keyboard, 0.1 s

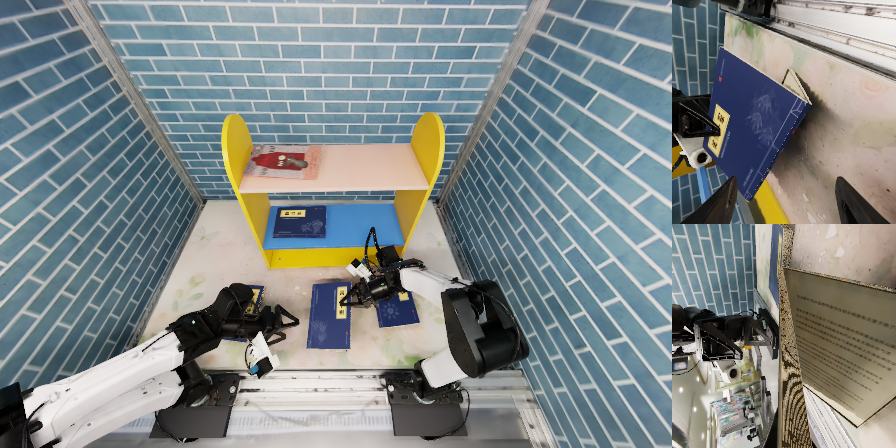R 31 678 258, -90 38 -22, 36 93 11, 2. L -128 684 185, 79 61 9, -56 78 -28, 73. Camera 801, 1 77 64, 100 -1 0

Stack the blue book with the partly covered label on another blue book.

R> d1 r1 w1 x2 L> f1 w1
